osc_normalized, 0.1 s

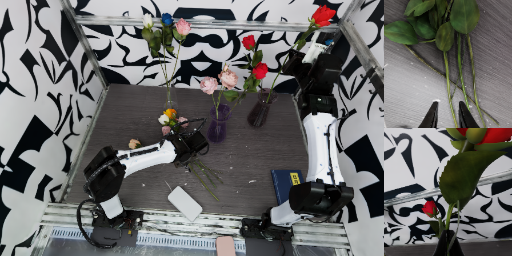R 494 -311 477, 99 12 -6, 10 -95 -28, 2. L 258 46 81, 33 -1 -94, 47 -87 17, 23. Camera -121 -2 928, 54 3 -84, 6 -100 1

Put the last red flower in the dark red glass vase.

[0.030, -0.011, 0.000, -0.001, -0.005, 0.007, 1.00, 0.000, 0.000, 0.000, 0.000, 0.000, 0.000, 0.52]
